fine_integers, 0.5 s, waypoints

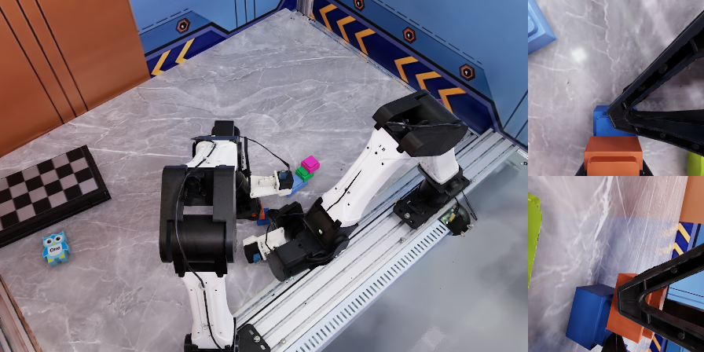R 192 21 33, 88 -4 -47, 47 0 88, 0. L 220 52 41, -16 -29 -94, -88 47 0, 29. Camera -190 347 892, 45 -36 -82, -63 -78 0
19179,2075,3281,15718,15327,8916,0,21957,5166,4126,14621,-24371,2449,2938

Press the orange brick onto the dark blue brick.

19177,2072,3272,15716,15323,8923,0,21724,6055,3058,14750,-24458,2070,1842
